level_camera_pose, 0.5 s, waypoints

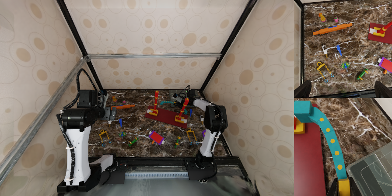R 267 802 608, -57 71 41, 47 -12 87, 13. L -224 515 333, 7 80 60, 99 0 -11, 91. Camera 897, 0 76 65, 100 0 0
R567700402443571541547488587013 L444629333507580560599500489091

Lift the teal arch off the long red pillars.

R569712398444574538548492587000
